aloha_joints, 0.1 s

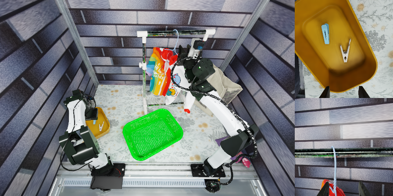R joints 28 96 104 15 17 -5, 474 -108 558, 92 16 35, 18 -98 -2, 40. L joints 27 88 77 -70 4 22, 273 429 161, 16 1 -99, 8 -100 0, 39. Camera -107 84 865, 62 -1 -78, 0 -100 2
[0.474, 1.535, 1.346, -1.227, 0.068, 0.377, 0.41, 0.491, 1.679, 1.809, 0.263, 0.293, -0.089, 0.43]

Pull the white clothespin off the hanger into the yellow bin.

[0.474, 1.535, 1.346, -1.227, 0.068, 0.377, 0.42, 0.492, 1.660, 1.810, 0.265, 0.295, -0.086, 0.43]
